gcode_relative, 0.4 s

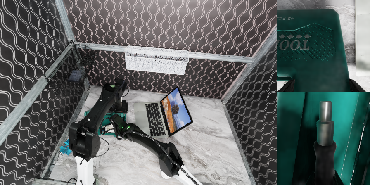R 408 250 27, 60 41 -69, 66 25 71, 22. L 409 227 173, 19 3 -98, 10 -99 -1, 74. Camera -60 76 876, 67 5 -74, 11 -99 3

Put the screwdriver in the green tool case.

T1 G91 G1 X-0.3 Y-0.1 Z-0.5 A0.0 B0.0 C0.0 S12.4
T2 G91 G1 X0.0 Y0.0 Z0.0 A0.0 B0.0 C0.0 S70.7
